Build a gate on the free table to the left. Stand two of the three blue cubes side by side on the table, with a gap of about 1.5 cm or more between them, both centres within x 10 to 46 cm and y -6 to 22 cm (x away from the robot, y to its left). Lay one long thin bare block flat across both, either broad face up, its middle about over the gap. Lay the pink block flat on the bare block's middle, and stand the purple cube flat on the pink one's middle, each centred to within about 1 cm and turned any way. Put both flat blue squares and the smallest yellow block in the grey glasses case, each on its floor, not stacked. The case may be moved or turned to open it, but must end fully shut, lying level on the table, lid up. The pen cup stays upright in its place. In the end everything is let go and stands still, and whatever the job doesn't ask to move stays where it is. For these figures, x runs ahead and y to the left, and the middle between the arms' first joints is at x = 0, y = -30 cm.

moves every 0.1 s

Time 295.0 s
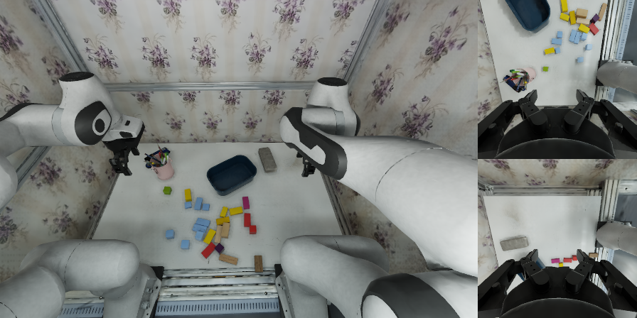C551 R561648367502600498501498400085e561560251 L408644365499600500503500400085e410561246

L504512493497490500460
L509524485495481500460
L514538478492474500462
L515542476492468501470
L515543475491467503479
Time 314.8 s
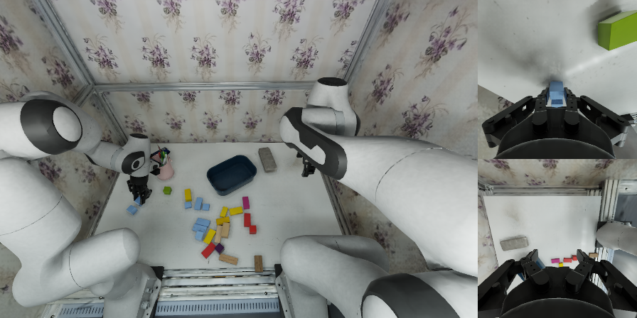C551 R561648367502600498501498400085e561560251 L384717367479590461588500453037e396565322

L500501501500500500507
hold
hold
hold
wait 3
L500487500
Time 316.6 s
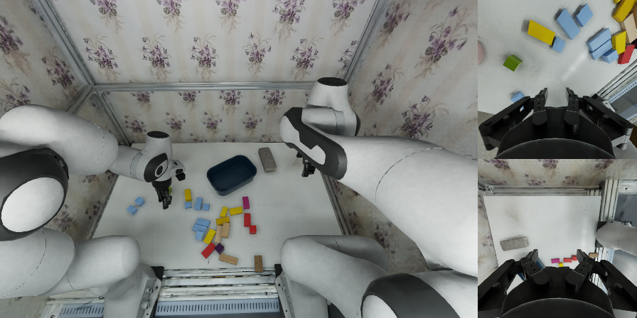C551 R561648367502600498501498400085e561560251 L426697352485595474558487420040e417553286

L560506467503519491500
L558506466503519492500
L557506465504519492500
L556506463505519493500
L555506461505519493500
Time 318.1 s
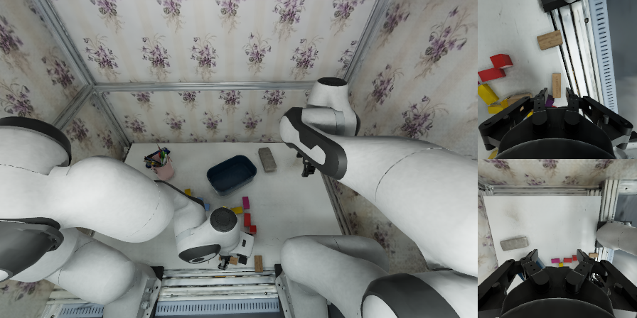C551 R561648367502600498501498400085e561560251 L493709305500600499475499403040e428555286

hold
hold
hold
hold
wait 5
L500511499
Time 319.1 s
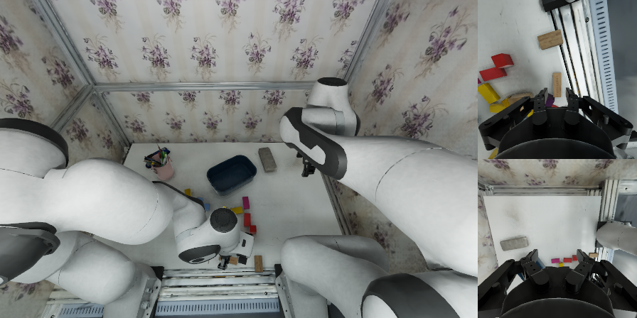C551 R561648367502600498501498400085e561560251 L493708305500600500475500403040e428555285

L500521499
L501527499e519514561
L501527502e521517549
L502519501
L503511499
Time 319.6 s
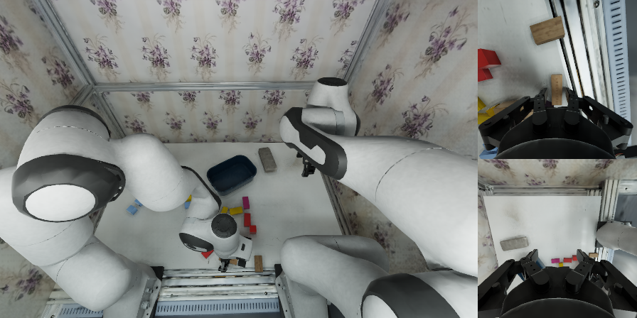C551 R561648367502600498501498400085e561560251 L493719305499600499475499403040e436561305

L502504500
L500504500
L500502499500500500460
L501500499500500500460
L501499499500500500463
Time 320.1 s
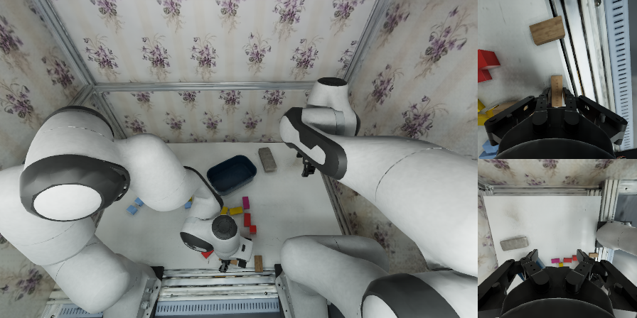C551 R561648367502600498501498400085e561560251 L493720305500600500475500403026e437562306

L500500500500500500472
L499501500500500500478
L499501500500500500478
L500501500500500500478
hold
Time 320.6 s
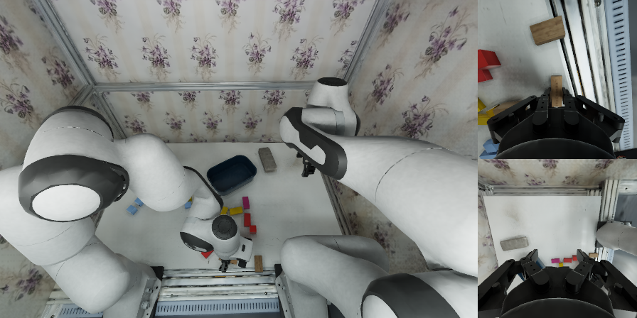C551 R561648367502600498501498400085e561560251 L493720305500600500475500403022e436561304

L501489499
L502477498
L497459503
L493451506
L479458526500492500490e466490403
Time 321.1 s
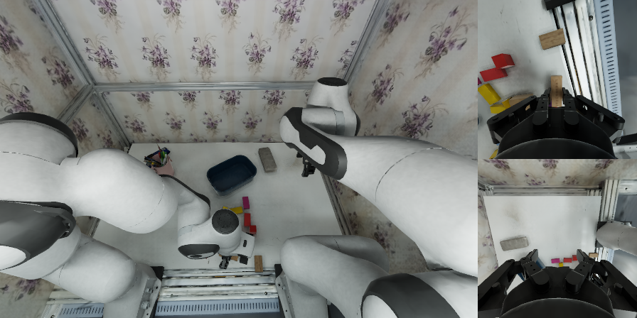C551 R561648367502600498501498400085e561560251 L493708307499600501476501403022e428556288

L466462545499485500490e467496420
L455473557498479498490e475499447
L452488559498479498490e488500480
L454502550499482499490
L459505544500483500490
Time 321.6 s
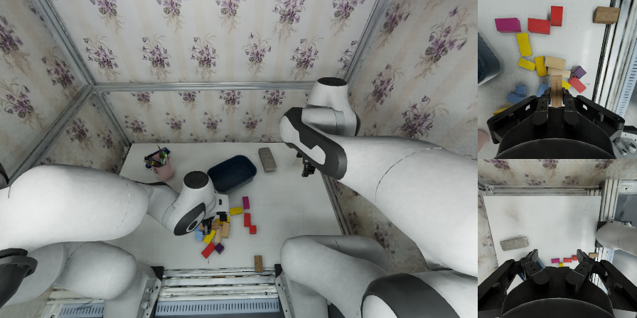C551 R561648367502600498501498400085e561560251 L471701333500600500512500401022e421554272

L454501542500483500490
L449501540500483500490
L447501535500483500490
L446501532500483500490
L444501528500483500490
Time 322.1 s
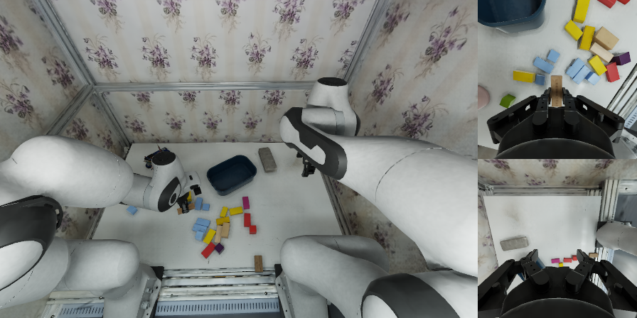C551 R561648367502600498501498400085e561560251 L443701353500600500545500411023e421554279

L442502526500483500490
L440503520500483501490
L439502517500483501490
L438501513500483500490
L437501511500483500490
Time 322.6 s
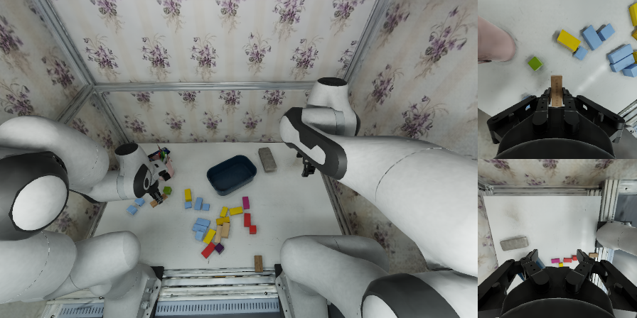C551 R561648367502600498501498400085e561560251 L410702362500600500572500431023e417553286

L439502506500483500490
L442502504500484500490
L452504501500487500490
L460505500500489500490
L476509499500493500490
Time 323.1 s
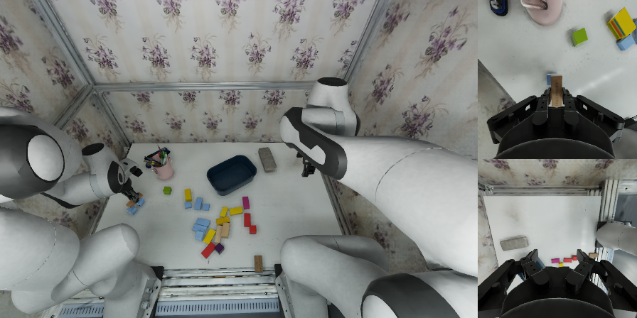C551 R561648367502600498501498400085e561560251 L384704362500600500588500452023e409554293

L485511500
L495507501
L498502501
L499498500
hold
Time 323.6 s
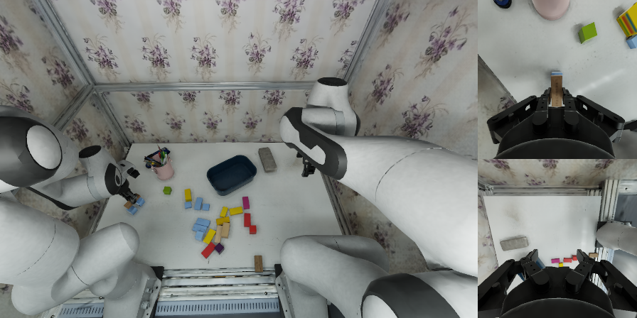C551 R561648367502600498501498400085e561560251 L381706362500600500588500453023e406554297

hold
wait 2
L500506500
L500512500
L500514501
L500512501
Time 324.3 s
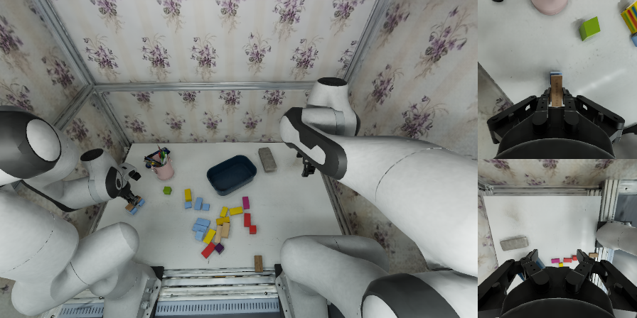C551 R561648367502600498501498400085e561560251 L382710362500600500588500453023e403555301

L499506502
L499504501
L499502501500499500514
L500502501500499500512
L500501501500500500512
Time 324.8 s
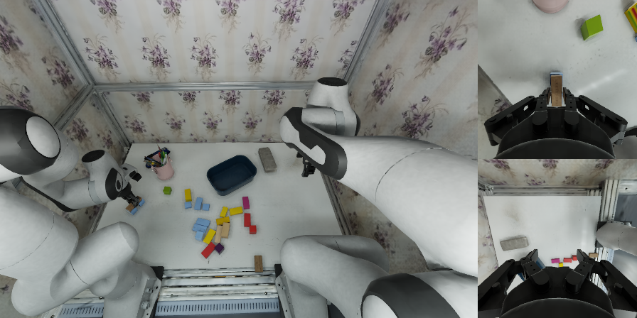C551 R561648367502600498501498400085e561560251 L382712362500600500588500453032e401556302

L500501501500500500506
hold
hold
L503487501
L508473501500501500500
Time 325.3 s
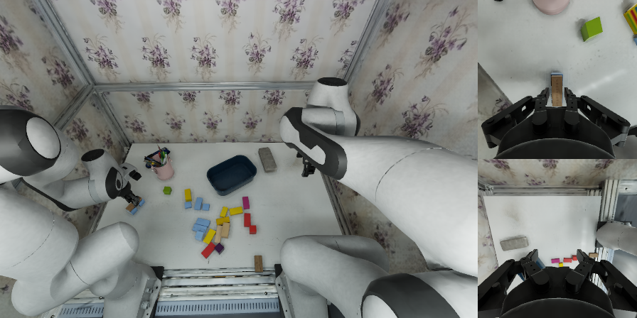C551 R561648367502600498501498400085e561560251 L382709363500600500588500453035e403555300

L532470501499516500509
L554479500499530500509
L566494500500533499506
L563497501500534499500
L562498501500534500500
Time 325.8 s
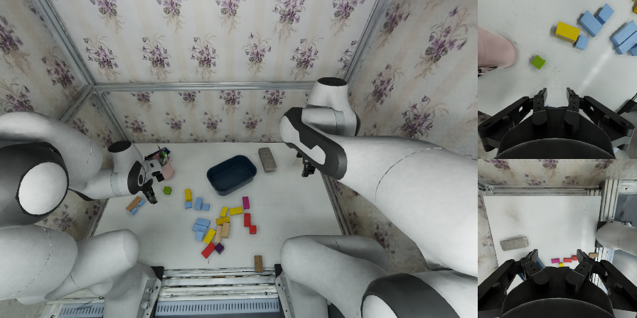C551 R561648367502600498501498400085e561560251 L411702364499600500549500413043e416553288

L564498502500534500500
L565498502500535499500
L564499502499534499500
L564499503499534499500
L563499503499535500500
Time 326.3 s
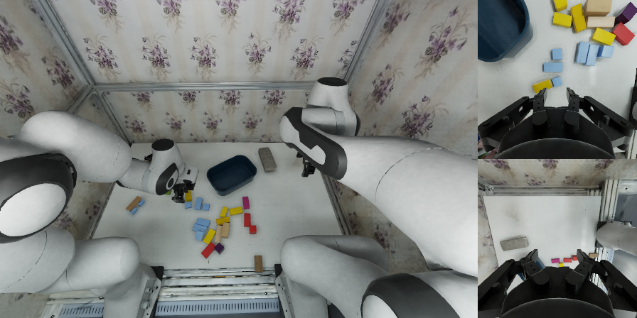C551 R561648367502600498501498400085e561560251 L445701365500600500483500402043e419554291

L563499503500535500500
L563499503500534500500
L563499502499534500500
L563499503499535500500
L563498504499535500500
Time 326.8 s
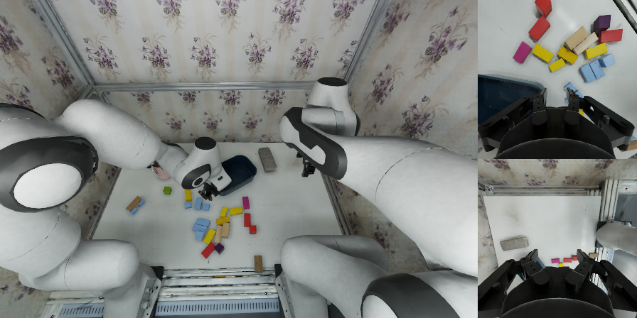C551 R561648367502600498501498400085e561560251 L480700366500600500424501435043e422558305

L563499503499534501500
L562500503499534501500
L561501504500533500500
L547511503500525500500
L535519502500517501500
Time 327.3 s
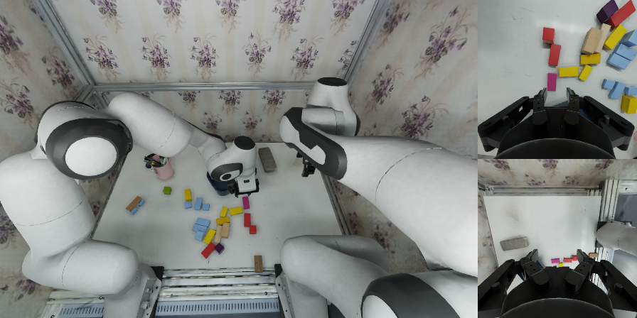C551 R561648367502600498501498400085e561560251 L509702367500600500401500486043e428566323

L516523501500508501500
L506520502
L499509502
hold
L501498499
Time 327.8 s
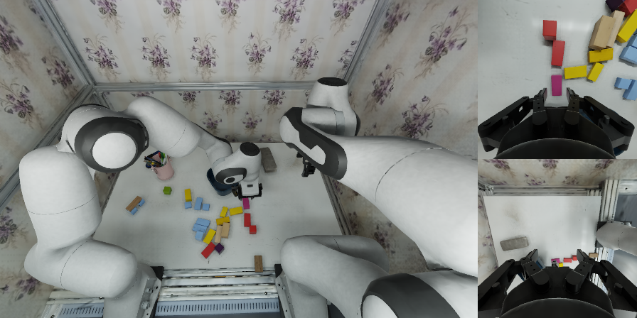C551 R561648367502600498501498400085e561560251 L512709368500600500401500490043e432572329

L500498499
hold
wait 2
L500510499499499500500
L501520500499498500500
L501526501
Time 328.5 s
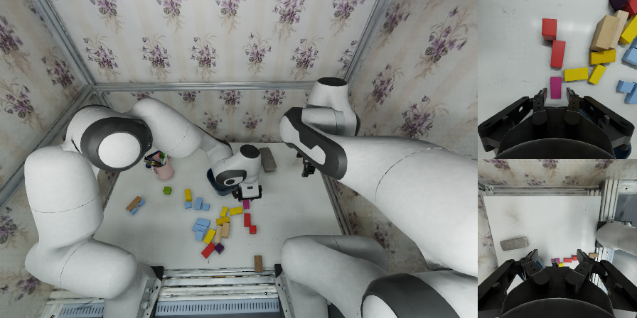C551 R561648367502600498501498400085e561560251 L512714367499600499401499488043e433574331

L502523502
L501514502
L502510501
L501506501
L501504502
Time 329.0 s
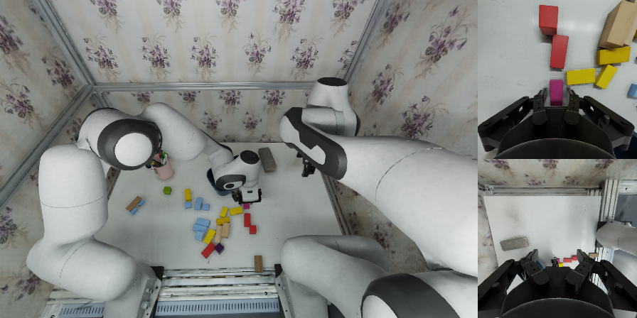C551 R561648367502600498501498400085e561560251 L512720367499600499401499488043e435577334

L501501502501500499460
L501500501501500499460
L500501500500500500460
L499501501500500500468
L500500501500500500473
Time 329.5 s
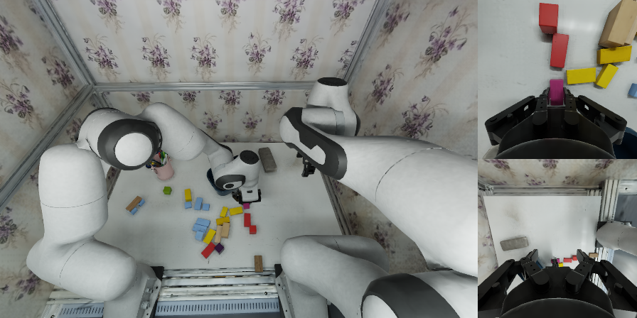C551 R561648367502600498501498400085e561560251 L512720368500600500401500488027e435577334

L501500500500501500473
L500500500500501500473
hold
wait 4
L500486500
L500471500
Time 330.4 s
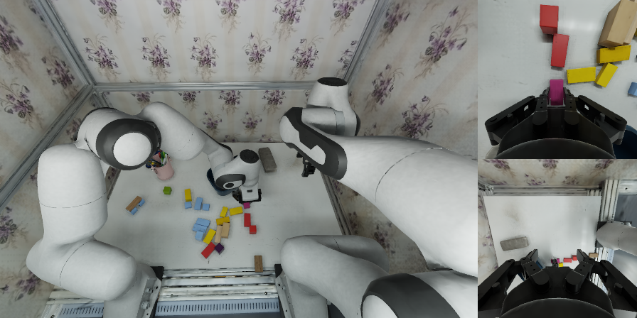C551 R561648367502600498501498400085e561560251 L512719368500600500401500489027e435577334

L496451499
L493442497
L470455496499486500490
L449470496499473500490
L434491495500468500490
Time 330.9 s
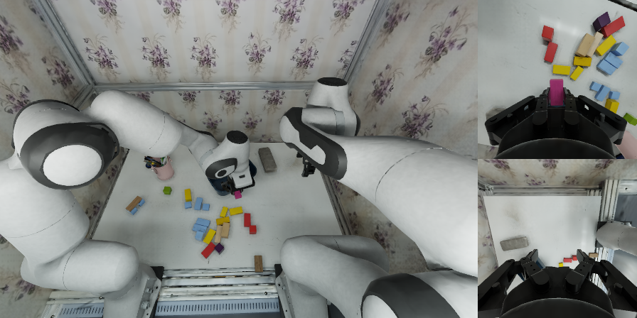C551 R561648367502600498501498400085e561560251 L497696368499600499408499462027e425561313

L437498494501466500490
L440501494500466500490
L439501496500466499490
L437501497501466499490
L438502495501466500490
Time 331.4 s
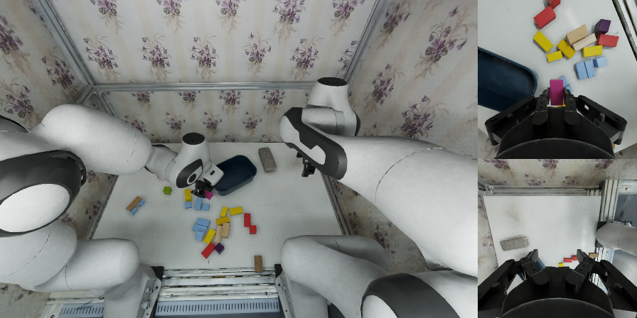C551 R561648367502600498501498400085e561560251 L464696366500600499451499413027e421555294

L439502496501466500490
L439502498501466500490
L437502497501466500490
L438502496500467500490
L439502497500467500490
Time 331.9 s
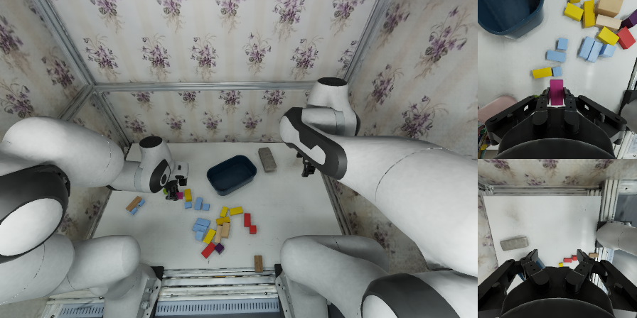C551 R561648367502600498501498400085e561560251 L430698364500600499515499401027e419553284

L438502498500466500490
L438502498501466500490
L438502497501466501490
L440502497500467501490
L441502498500469501490
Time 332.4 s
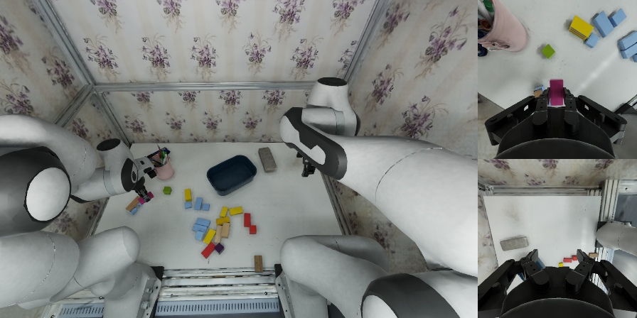C551 R561648367502600498501498400085e561560251 L397699362500600500572500431027e417553285

L451504500500474500490
L460506499500478500490
L476509500500486500490
L485511500500494500490
L496508501
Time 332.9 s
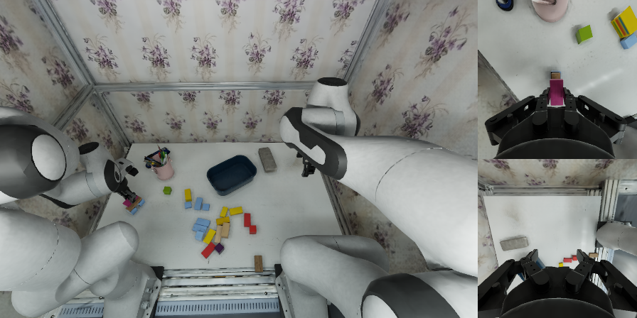C551 R561648367502600498501498400085e561560251 L382703362500600499589499454027e410553293

L499502501
L500498501
hold
hold
hold
L501505500
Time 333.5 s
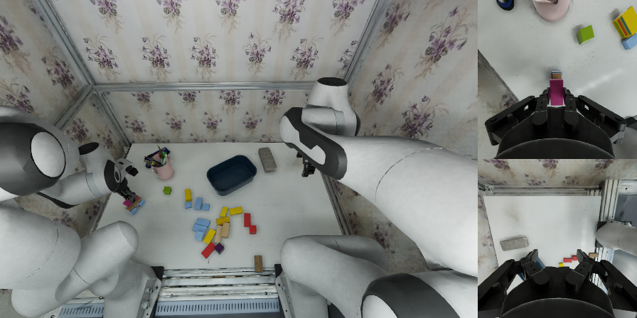C551 R561648367502600498501498400085e561560251 L382703362500600499589499454027e409554294

L500511500
L500514501
L499512501
L499506502
L499503501
